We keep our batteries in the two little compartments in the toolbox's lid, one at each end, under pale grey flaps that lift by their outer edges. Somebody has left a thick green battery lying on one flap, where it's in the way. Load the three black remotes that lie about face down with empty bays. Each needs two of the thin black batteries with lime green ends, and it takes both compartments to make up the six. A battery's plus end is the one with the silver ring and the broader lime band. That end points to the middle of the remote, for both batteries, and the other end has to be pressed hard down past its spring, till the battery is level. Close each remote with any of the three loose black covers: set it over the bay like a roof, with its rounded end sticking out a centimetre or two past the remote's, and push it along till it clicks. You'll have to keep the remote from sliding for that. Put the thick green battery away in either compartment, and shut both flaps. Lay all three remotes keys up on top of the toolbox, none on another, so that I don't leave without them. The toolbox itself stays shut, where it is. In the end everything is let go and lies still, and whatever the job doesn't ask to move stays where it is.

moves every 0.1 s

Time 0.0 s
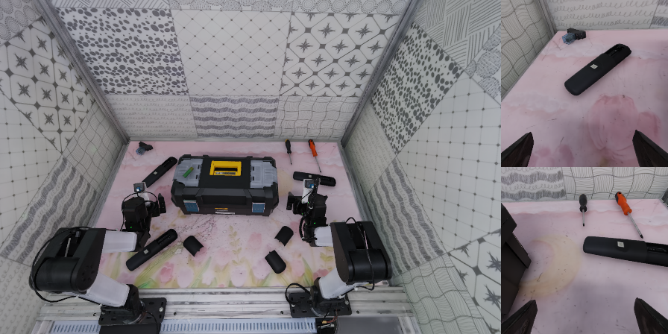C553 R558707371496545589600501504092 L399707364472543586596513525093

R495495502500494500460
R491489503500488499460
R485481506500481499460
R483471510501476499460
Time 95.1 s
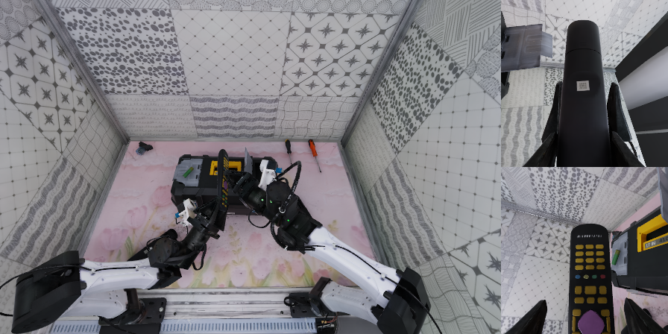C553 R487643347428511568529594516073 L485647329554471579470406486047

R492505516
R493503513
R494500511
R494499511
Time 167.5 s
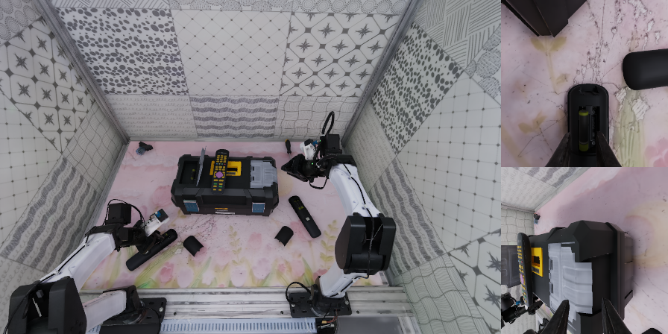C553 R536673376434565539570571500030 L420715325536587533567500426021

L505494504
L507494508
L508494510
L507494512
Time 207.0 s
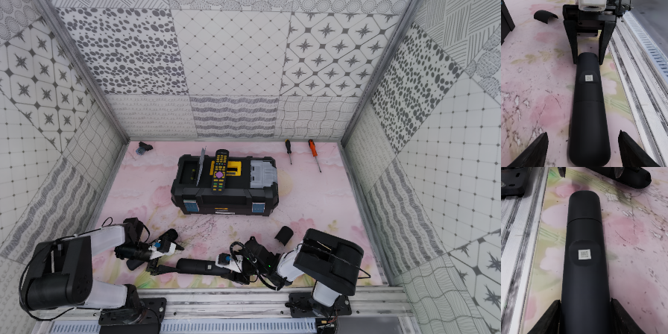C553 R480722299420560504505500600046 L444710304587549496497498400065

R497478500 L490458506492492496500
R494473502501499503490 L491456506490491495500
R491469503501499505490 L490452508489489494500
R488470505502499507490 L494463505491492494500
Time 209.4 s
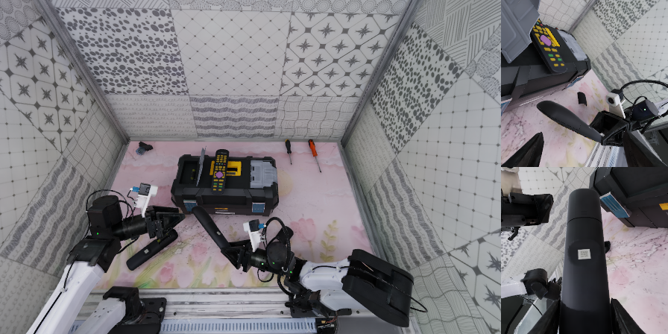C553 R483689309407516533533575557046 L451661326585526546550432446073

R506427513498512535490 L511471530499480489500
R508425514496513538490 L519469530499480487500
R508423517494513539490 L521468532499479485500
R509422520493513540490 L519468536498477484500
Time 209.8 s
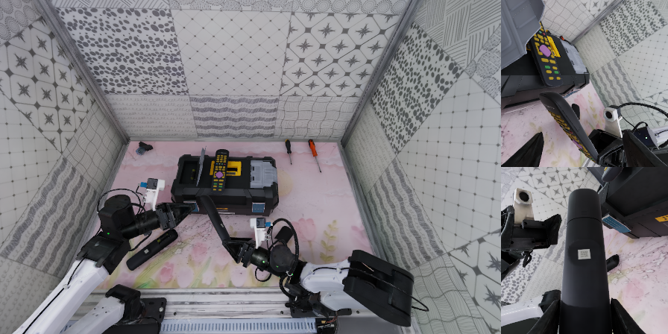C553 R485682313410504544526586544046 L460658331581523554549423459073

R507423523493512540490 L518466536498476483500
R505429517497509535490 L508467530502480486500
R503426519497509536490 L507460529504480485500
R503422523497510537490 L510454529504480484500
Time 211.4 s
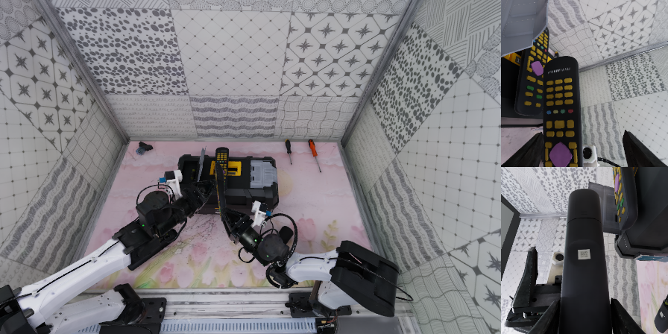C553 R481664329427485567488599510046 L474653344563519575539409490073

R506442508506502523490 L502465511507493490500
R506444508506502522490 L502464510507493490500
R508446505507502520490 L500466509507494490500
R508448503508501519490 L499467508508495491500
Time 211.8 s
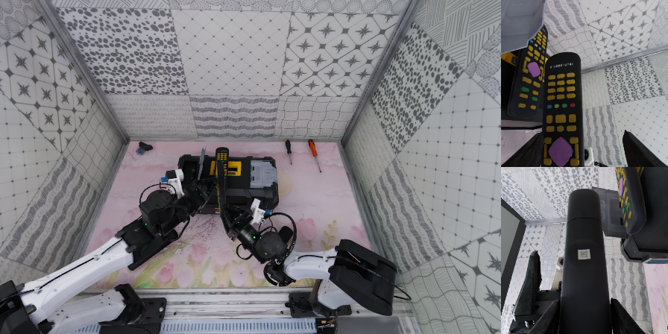C553 R481662331429483569484598508046 L476652345561518577538408492073

R508450502508501517490 L498468507508495492500
R508451501509501517490 L498468507508496492500
R508451501509501517490 L499469506508496492500
R508451501509501517490 L499469506508496492500
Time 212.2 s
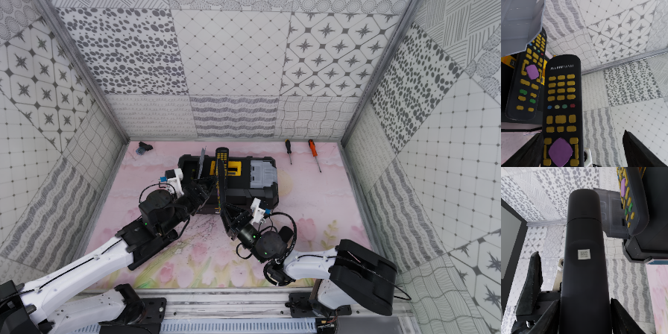C553 R481660332430481569481598508046 L475650346560516578536407492073

R508454500509501516490 L499472505508497493500
R508462498507500513490 L499480504506498495500
R507472497506500509490 L499489502503499497500
R505481497504500506490 L500496501
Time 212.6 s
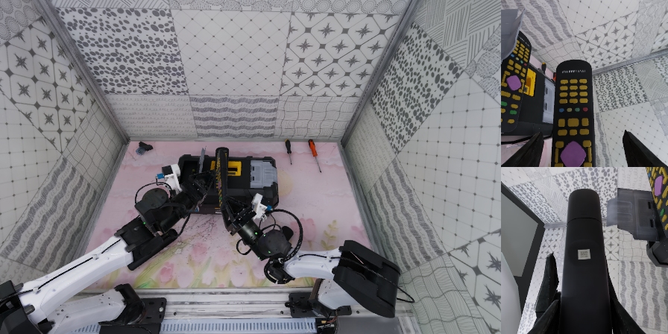C553 R482651332434470569471595513046 L475644347559508580531406487073

R502490498503499504490
R500498499
R499501499
R497505499
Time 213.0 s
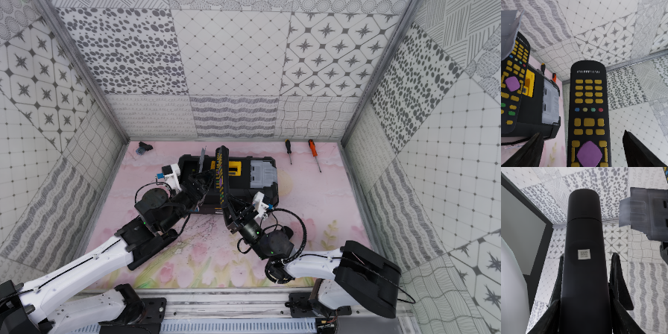C553 R483648332435466568467593516046 L475644347559508580531406487073

R497506499
R497506500
R497506500
R498506500
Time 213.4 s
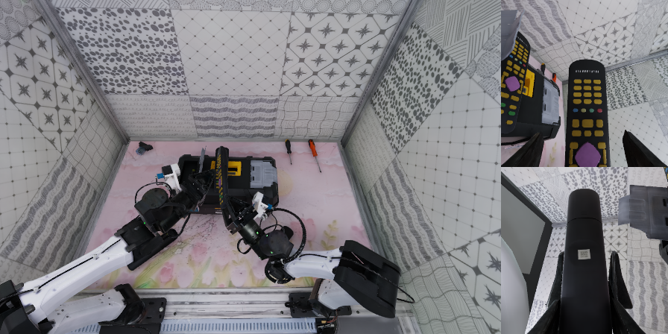C553 R483649332434466567468593516046 L475644347559508580531406487073

R499504500
R500503500
R500503500
R500503500 L504501507
R500503500 L508501512
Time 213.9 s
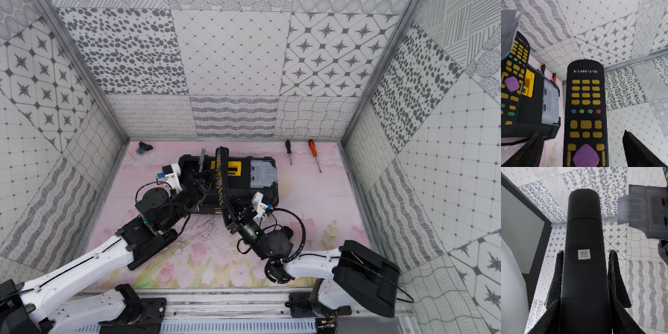C553 R483649332434466567468594515046 L476644348559509580531406487073

R500503500 L510501515500499501500
R500503500 L508500511
R500503500 L506496509
R500502500 L505494508
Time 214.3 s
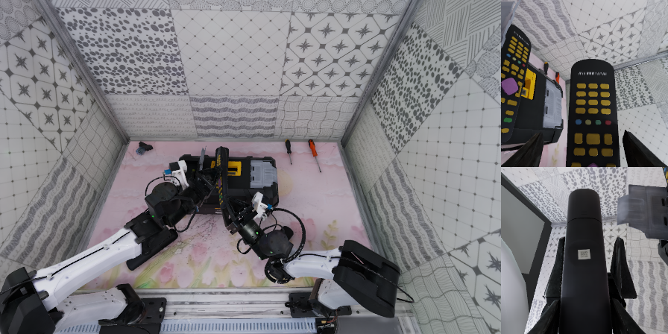C553 R483649332434467567468594515046 L479646352559511580533406489073

R500502500 L505493508503500499500
R500502500 L505494508
L505494508
L505494507
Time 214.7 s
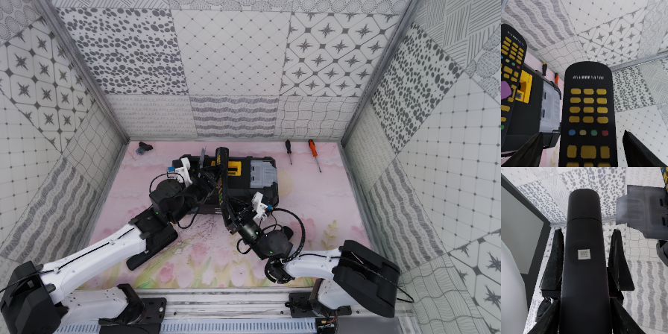C553 R482649332434467567469594515046 L481646354559511580533406489073

L503495505
L501495503
L500495502
L500495501
L500495501
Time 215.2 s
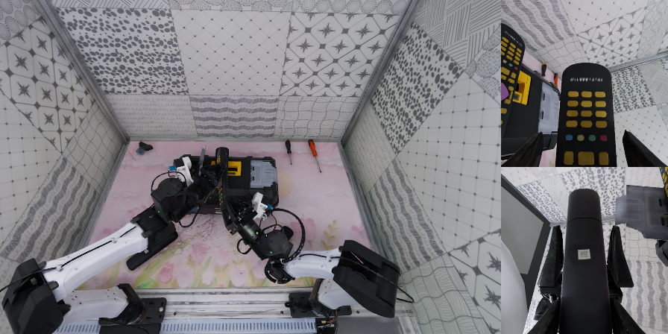C553 R483650332434467567469594515046 L482645355559511580533406489073

L500495501
L500496501
L500497501
L500499501501501501460
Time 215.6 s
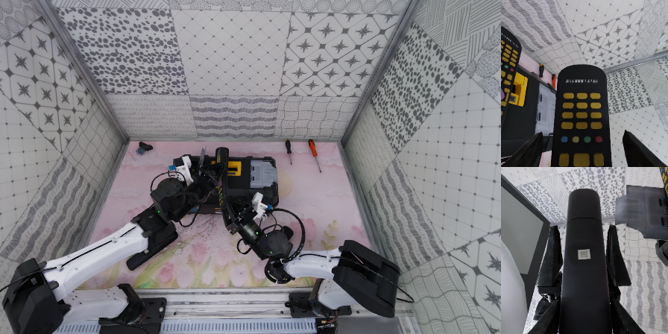C553 R483650332434467567469594515046 L482644355559509580532406487065

L500499501501501501460
L500500500500501501475
L500499500501500501480
L500500500500500501480
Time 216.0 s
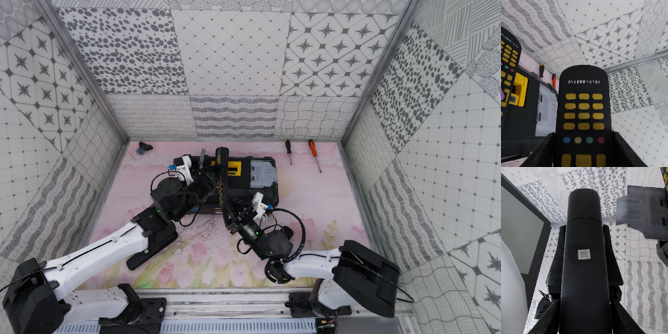C553 R483649332434467567469594515046 L482644355559509580532406487051

L500499500500500501480
hold
hold
hold
hold
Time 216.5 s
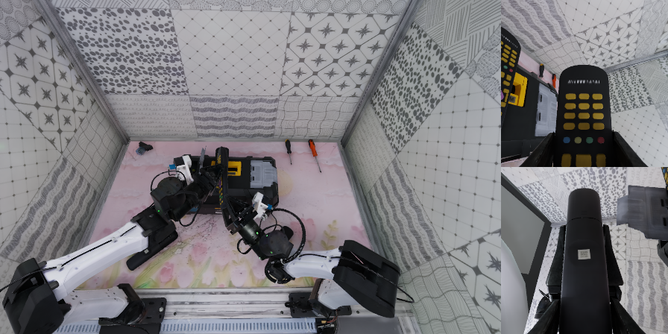C553 R483649332434467567468594515046 L482644355559510580533406487051

hold
hold
hold
hold
R499501500499500499524
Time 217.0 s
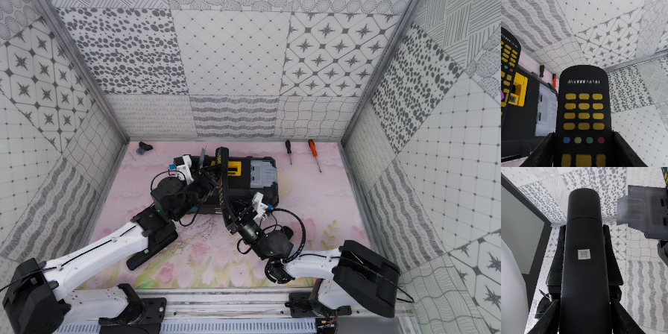C553 R483649332434467567468594515048 L482644355559510580533407487051

R499502500499500499524
R500501501499501499518
hold
R501498501 L499498500
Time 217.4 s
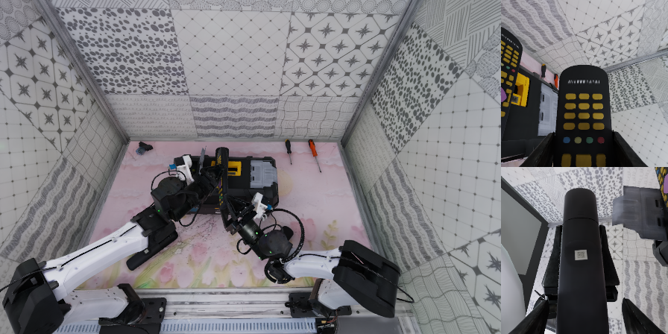C553 R482650332433469568470594514068 L482645355559511580535407487051

R502496500
R510501489 L500498500
R519506478501500501500 L500498500
R520510476 L499498500
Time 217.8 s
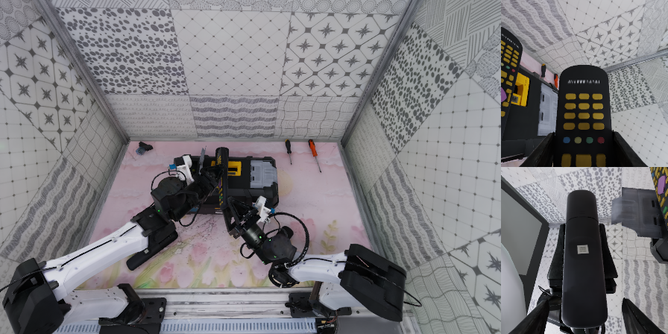C553 R486652328433469568470594514068 L482645355559511580535407487051

R521511479496498497500 L493497500500500504490
R522510482492497493500 L486496500499500510490
R528518485487496488500 L490499503498500517490
R529533488482495482500 L499502504498501521490
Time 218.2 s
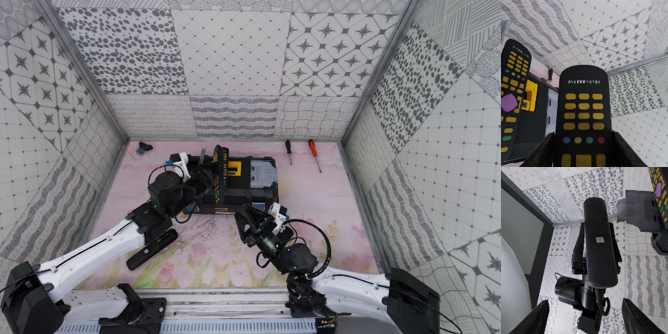C553 R497647322433470568469594511068 L479643357556516581541410489051

R515546495482495480500 L505507502498502519490
R513560498479494476500 L511522508496501522490
R514566498476491474500 L516534512494501526490
R513554497479492478500 L516531510495501522490
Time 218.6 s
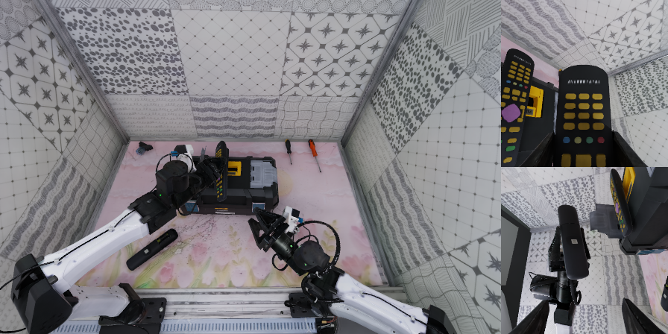C553 R506657322429491570485599497068 L482644361553527580555417491051

R517545492480491482500 L516527509496501522490
R516543490479489482500 L514525510496500523490
R517537492482491485500 L514520510497500521490
R519534489482490486500 L512522509497500522490
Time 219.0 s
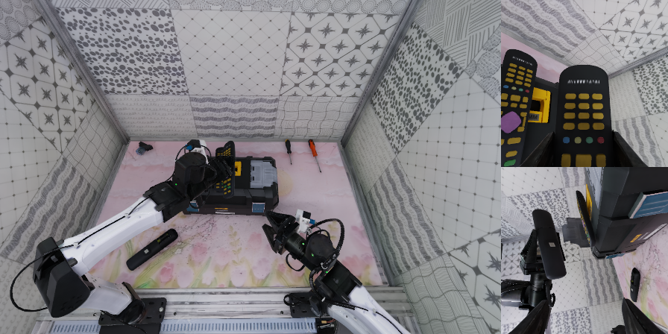C553 R515667323428513568500598481068 L487648365548537579568427493051

R518534485482487486500 L509525508496500524490
R519530486484488488500 L508523508496500523490
R518529483485488489500 L508523507496500523490
R516530480485486490500 L506525506495500523490
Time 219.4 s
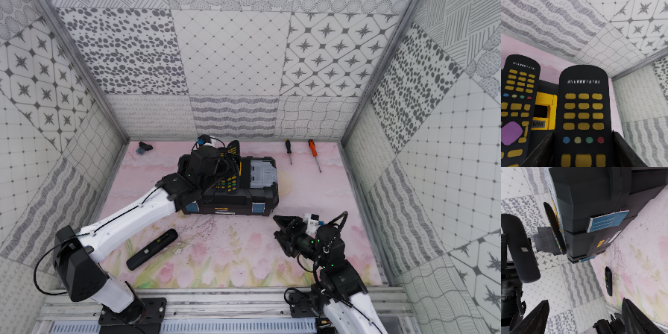C553 R525678322430534563514593466068 L490651370540547579579439496051

R518530481485486490500 L506525506495500523490
R520531483484487490500 L505527508495500524490
R518531482485486490500 L504528508495500525490
R515528483487486491500 L503527507495500525490
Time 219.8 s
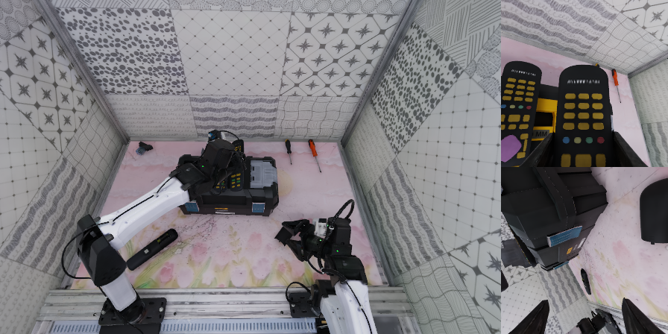C553 R534689321434554552526582449068 L493655375531555578588453498051

R514526487487486490500 L503529508495501527490
R514525493486486488500 L504531509495501530490
R512521501485486486500 L503535510494500533490
R511520506485487483500 L501540508493500534490
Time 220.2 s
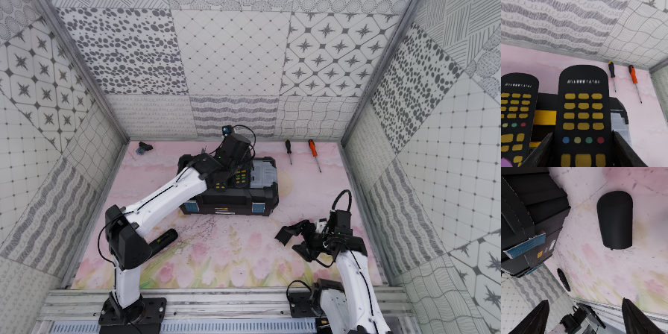C553 R539698320436570533541567439068 L497659381519562577596472499051

R509516512485488481500 L496543502493500533490
R506515514484489480500 L492543497493500531490
R505513517484491480500 L489539494494500525490
R505513517482493479500 L489533494496500518490
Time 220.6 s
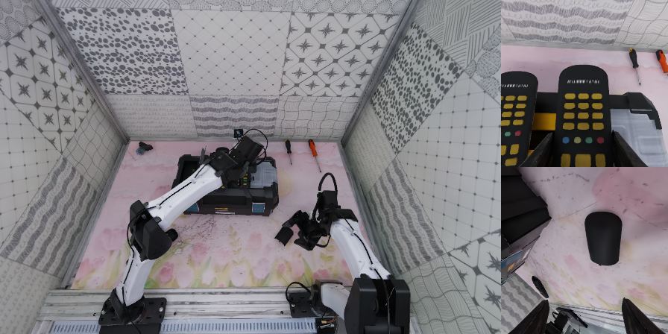C553 R540702326448584514561548437068 L497668383505567574600492500051

R505515516481494479500 L489529494497500513490
R505516513480495479500 L491529495497500510490
R506513504484497485500 L493519496498500508490
R506513499485498486500 L494509497500500506490
